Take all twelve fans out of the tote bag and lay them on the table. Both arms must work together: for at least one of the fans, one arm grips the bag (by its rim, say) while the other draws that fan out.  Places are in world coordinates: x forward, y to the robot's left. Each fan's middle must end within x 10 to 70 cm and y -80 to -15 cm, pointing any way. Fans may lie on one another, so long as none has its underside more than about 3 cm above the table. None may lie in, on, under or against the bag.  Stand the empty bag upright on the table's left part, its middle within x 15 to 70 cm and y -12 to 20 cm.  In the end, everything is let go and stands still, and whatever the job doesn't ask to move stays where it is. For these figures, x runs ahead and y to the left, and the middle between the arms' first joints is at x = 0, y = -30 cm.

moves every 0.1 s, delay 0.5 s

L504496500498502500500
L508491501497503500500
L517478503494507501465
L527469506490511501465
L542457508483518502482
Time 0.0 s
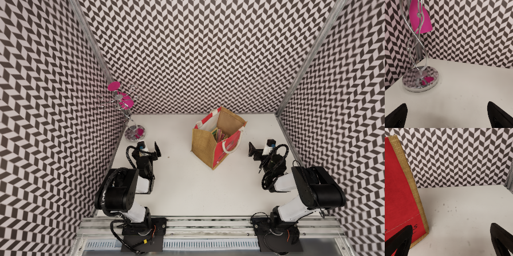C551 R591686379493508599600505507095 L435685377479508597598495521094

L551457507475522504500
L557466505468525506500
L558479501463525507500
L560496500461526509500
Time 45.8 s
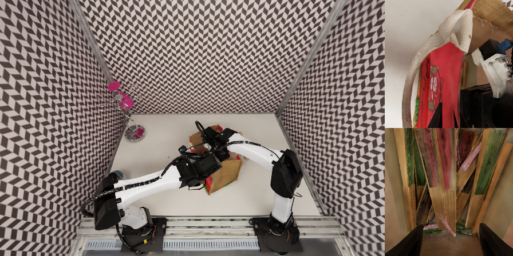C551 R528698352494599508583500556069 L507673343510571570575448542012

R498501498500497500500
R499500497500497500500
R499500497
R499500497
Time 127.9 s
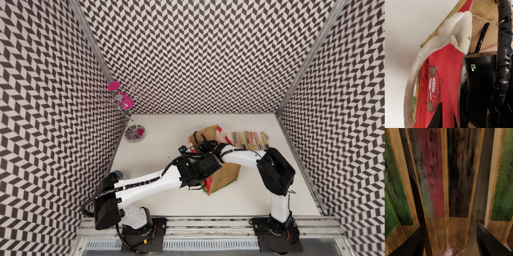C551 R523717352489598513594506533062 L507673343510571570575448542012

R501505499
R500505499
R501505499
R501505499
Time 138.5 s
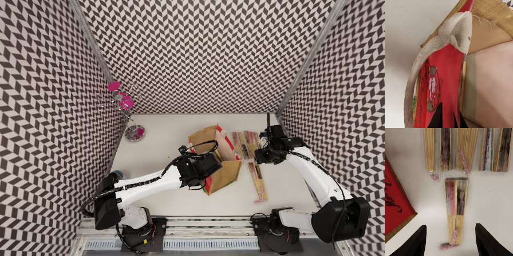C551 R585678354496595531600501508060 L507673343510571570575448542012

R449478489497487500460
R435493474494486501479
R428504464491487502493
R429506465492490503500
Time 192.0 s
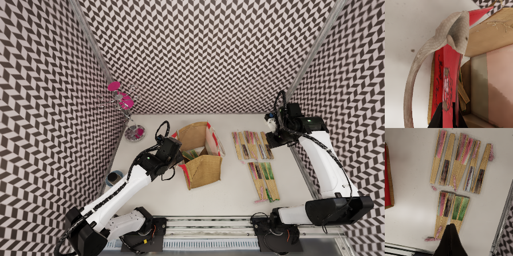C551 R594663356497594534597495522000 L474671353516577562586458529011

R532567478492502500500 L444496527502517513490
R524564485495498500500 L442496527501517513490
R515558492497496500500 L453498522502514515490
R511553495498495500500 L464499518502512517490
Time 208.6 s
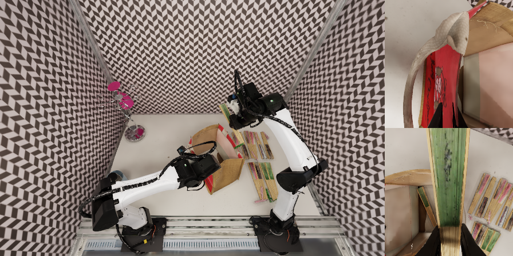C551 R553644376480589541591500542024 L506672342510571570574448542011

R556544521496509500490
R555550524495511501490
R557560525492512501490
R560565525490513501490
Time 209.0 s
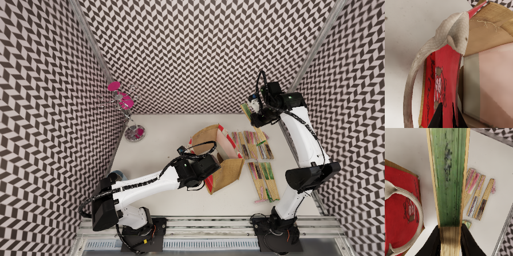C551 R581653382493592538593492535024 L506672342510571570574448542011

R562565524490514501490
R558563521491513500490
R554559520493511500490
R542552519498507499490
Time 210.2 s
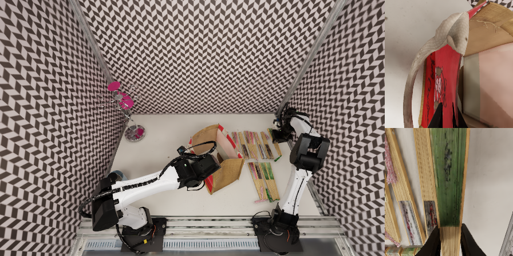C551 R627710392498600509600502500024 L506672342510571570574448542011

R505505503
R505503503
R504503501
R504503500
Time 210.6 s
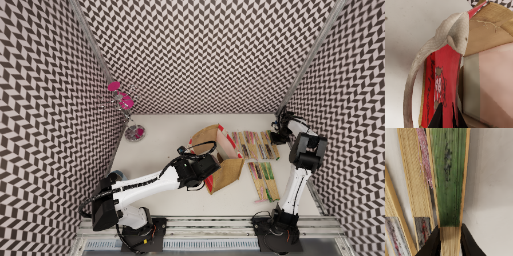C551 R628716393499599511600501500024 L506672342510571570574448542011

R504503500
R503503500
R503502500
R502501500
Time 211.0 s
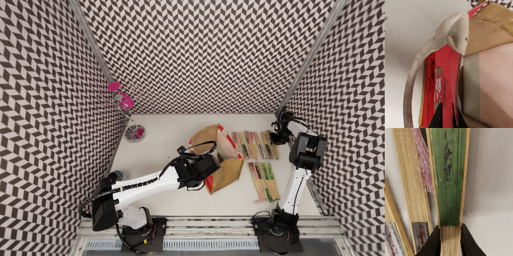C551 R628716394499599512600501500024 L506672342510571570574448542011

hold
hold
hold
hold
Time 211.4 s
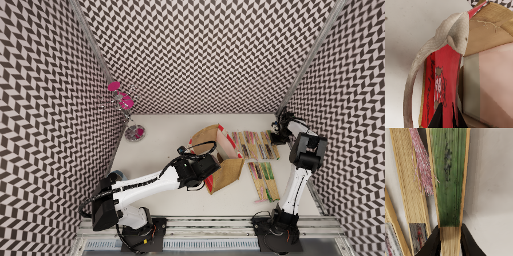C551 R629717394500599513600500501024 L506672342510571570574448542011

hold
R500500500499500500514
R500499500499500500514
R500493500500500500512
R499484501
R494465500502499500500
R488447498503498500500
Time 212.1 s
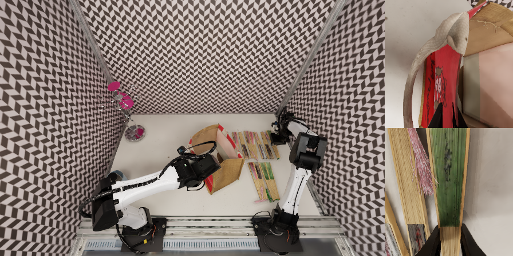C551 R629717394500599513600500501024 L506672342510571570574448542011

R470427491507496500500
R456410485511494499500
R442402482515492499500
R437409479514492501500
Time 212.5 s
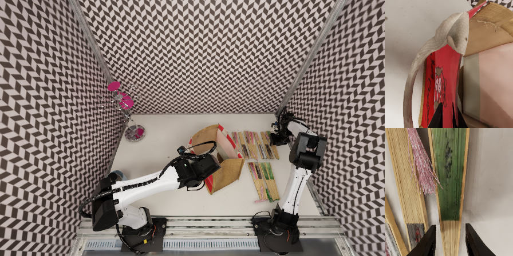C551 R629716394499599511600500501036 L506672342510571570574448542011

R437418475512493502500
R437424473510494503500
R435422471511494503500
R435415472513494503500
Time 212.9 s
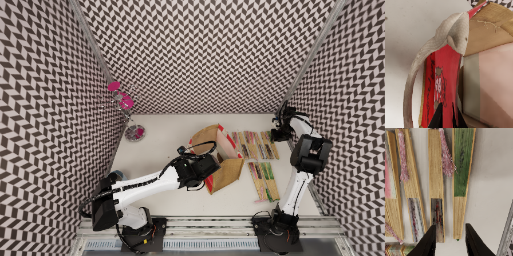C551 R620695391501598520600498507036 L506672342510571570574448542011

R436416471513494503506
R437422468512495503506
R433449461505494504500
R429471456500493504500
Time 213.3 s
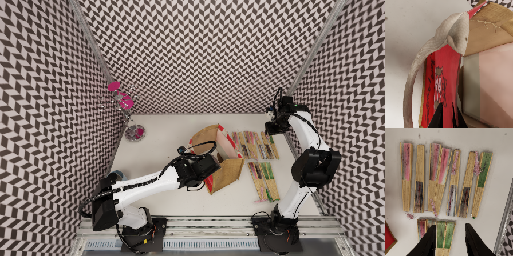C551 R599672385498595530598497518036 L506672342510571570574448542011

R426488453496493505500
R425493454496493506500
R426493457497493507500
R427494459498494507500
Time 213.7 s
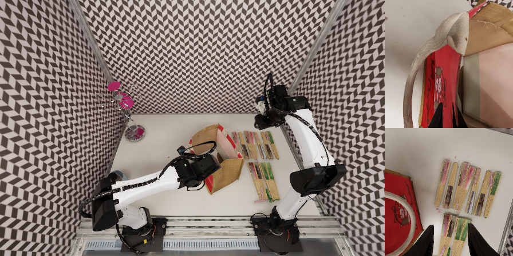C551 R576648379490590543596496529041 L506672342510571570574448542011

R439510468495496504500
R450527476492498501500
R471551488489501495500
R485567495488503492500
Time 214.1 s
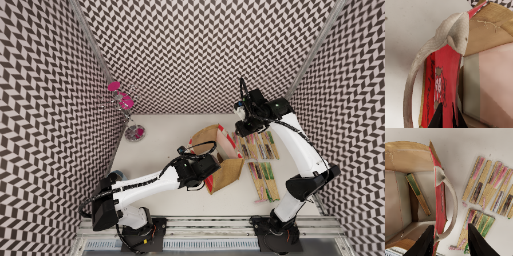C551 R549648364482592534590502544041 L506672342510571570574448542011

R490573500490500492500
R489572502493497494500
R484565504498492498500
R480561505501487500500
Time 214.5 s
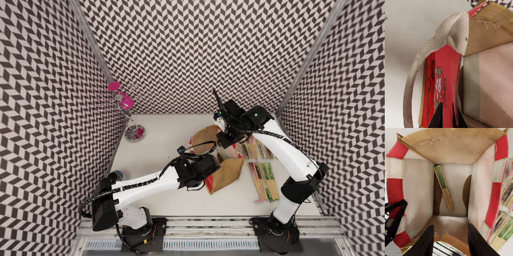C551 R531656353480595523586506551041 L506672342510571570574448542011

R478556506503483502500
R477555506504482503500
R479543506504484504500
R481531506504487504500
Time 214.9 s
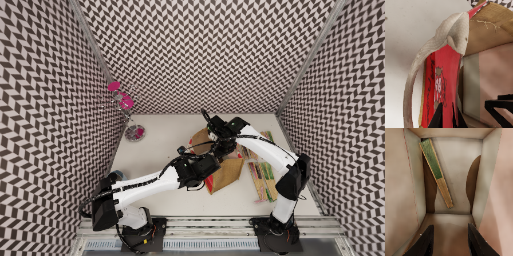C551 R532682352493599509586502550041 L506672342510571570574448542011

R484513506504491505500
R487503504503495505500
R491499500502497503500
R493499498501498503500
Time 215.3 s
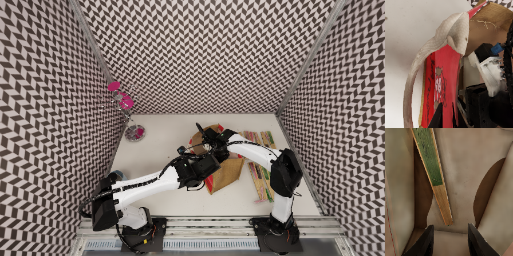C551 R529702352495600507578500563041 L506672342510571570574448542011

R494499497
R495499496
R496499496
R497498497
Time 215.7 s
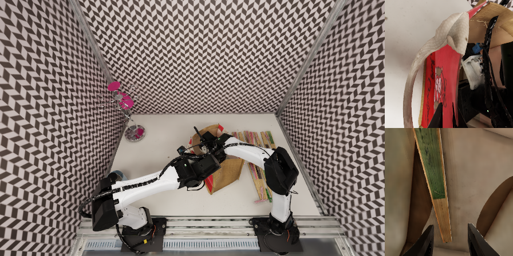C551 R527705354492599510574500567041 L506672342510571570574448542011

R498497499
R499496500
R499496500
R500497500
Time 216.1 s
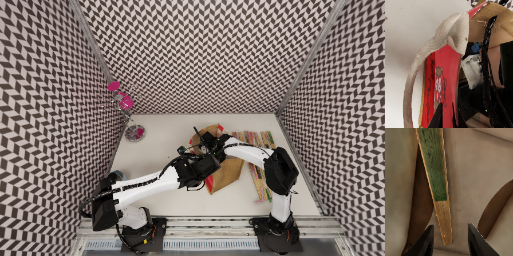C551 R526706354491599509573500568041 L506672342510571570574448542011

R500497500
R500497501
R500497501
R500497500
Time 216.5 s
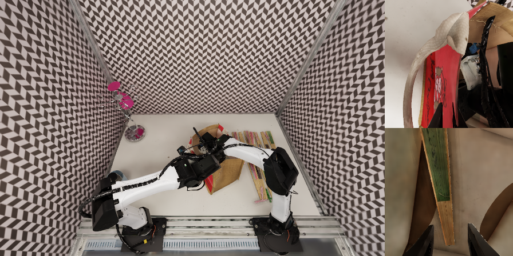C551 R525706353490599509573501568041 L506672342510571570574448542011

R500498500
hold
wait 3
R499506496497497501500
R498511493495494504500
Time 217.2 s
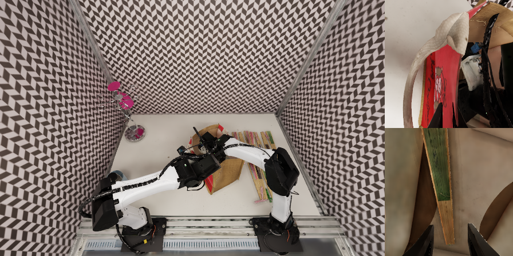C551 R525705354489599510573501568041 L506672342510571570574448542011

R497514491494492505500
R497514492494492506500
R496514496496494505500
R497517500498497503500
R498521502
R499526503
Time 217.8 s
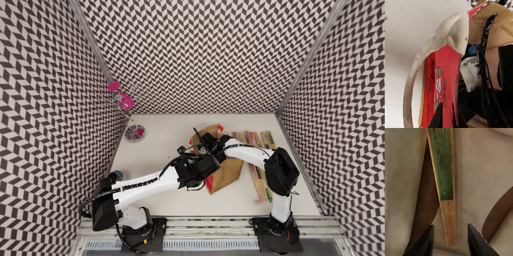C551 R525708351487599506570505571041 L506672342510571570574448542011

R500527503
R501528502
R501522502
R501516502
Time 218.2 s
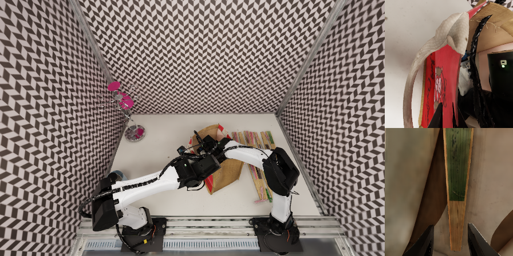C551 R524711349483599503566509574041 L506672342510571570574448542011

R501512502
R502512501
R502512501
R503511500
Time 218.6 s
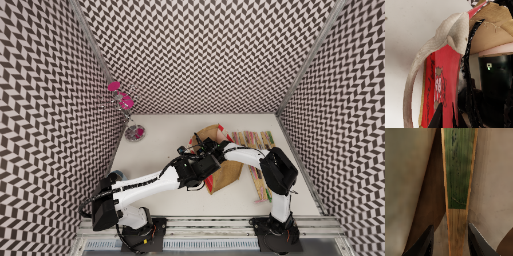C551 R523716349483598503566509575041 L506672342510571570574448542011

R502506501498500499460
R502505501499500499460
R501505499499500499477
R501505499499499499477
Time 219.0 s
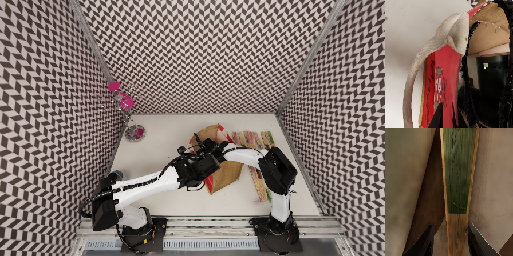C551 R523717350483598503566509575041 L506672342510571570574448542011

R501505499499499499477
R501505499
R501500499
R501494499
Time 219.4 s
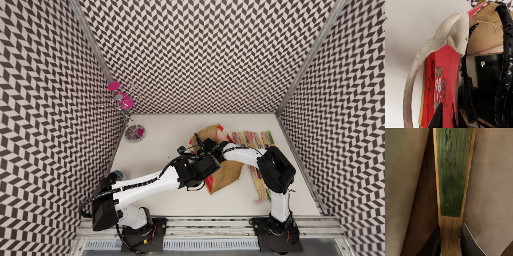C551 R523718350482598502566510574024 L506672342510571570574448542011

R501478499
R501462498
R500455499
R499453500
R499461499
R500469498503500502490
R500474498503500503490
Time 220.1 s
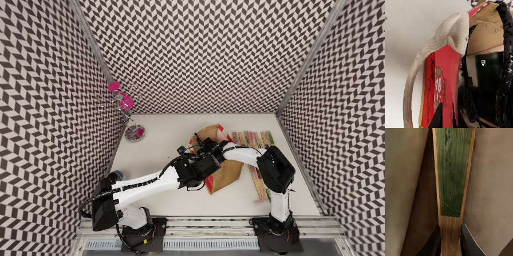C551 R524716350484599500566511574024 L506672342510571570574448542011

R499476500504500503490
R498476501504500504490
R498476502504500504490
R498479502504501504490
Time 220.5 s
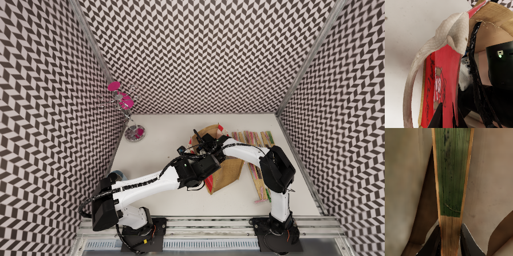C551 R524710350486599498566511574023 L506672342510571570574448542011

R498486502503500502490
R498494501
hold
R499502501
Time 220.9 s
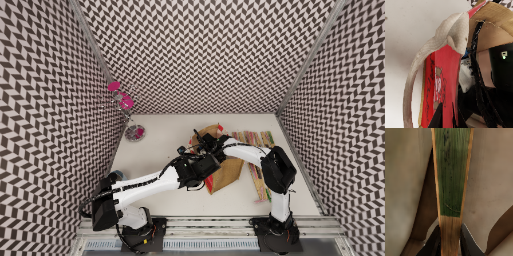C551 R524707350485599499566510574023 L506672342510571570574448542011

R499502501
R499502501
R499502501
R499502501
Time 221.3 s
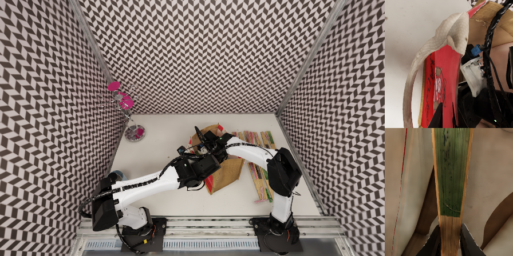C551 R524703350483599502566510574023 L506672342510571570574448542011

R499502500
R499502500
R499502500
R499502500
R500498500500502500490
R501494500500504500490
R505482502503512501490
R509472504506519502490
R513460506510525504490
R516451508513528506490
R514440510516524510490
R513435513517518513490
R508427517517512514490
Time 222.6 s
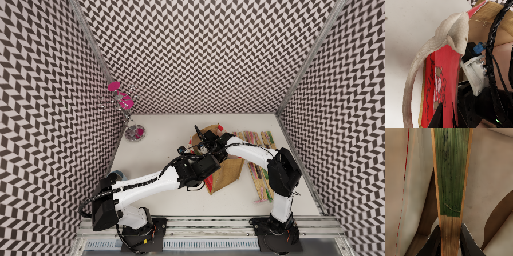C551 R524701351483598504571509569023 L506672342510571570574448542011

R502419523517508514490
R500414524514505511490
R504416520510504508490
R511427513504503502490
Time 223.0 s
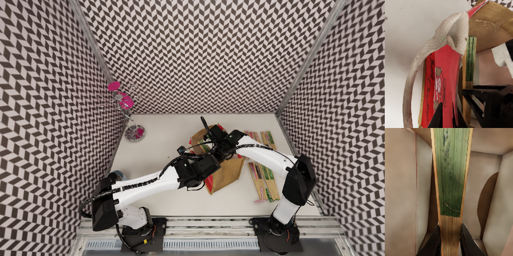C551 R526683354476594524584508554023 L506672342510571570574448542011

R516444508498502497490
R535475507495502491490
R553496506495503487490
R577513507496503483490
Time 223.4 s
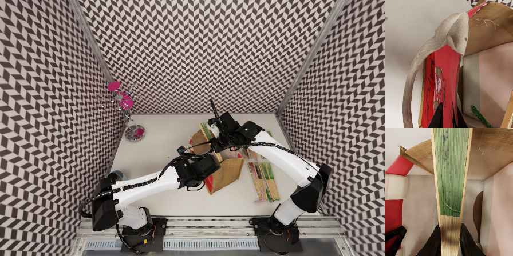C551 R524653361462583541584513552023 L506672342510571570575448542011

R586512513499503483490
R592507515503502484490
R592501516506500485490
R583506509505500486490
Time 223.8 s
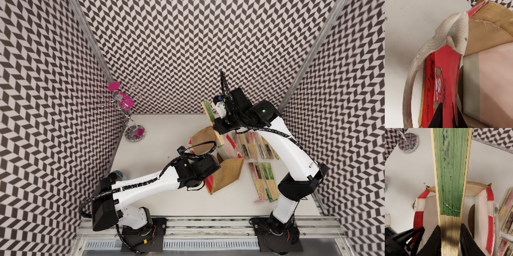C551 R530636366464582545586510549023 L506672342510571570575448542011

R574513503503500488490
R562531486498503492490
R556543474495507496490
R551553463492511499490
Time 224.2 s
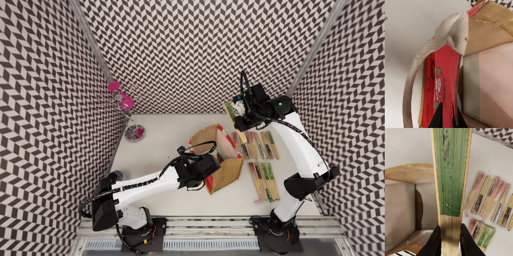C551 R559641372482587545591497542023 L506672342510571570575448542011

R548554460492513501490
R545555462493514502490
R543555463492514503490
R543557462492514503490
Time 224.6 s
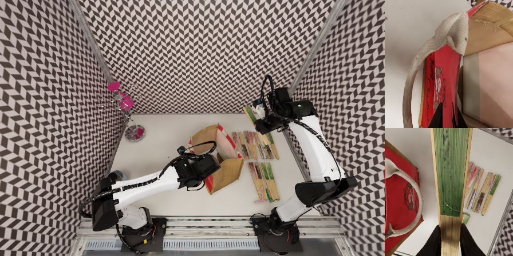C551 R582652368494592540593490536023 L506672342510571570575448542011

R544560460491514503490
R541562460492512503490
R538562464493510502490
R528559475497505501490
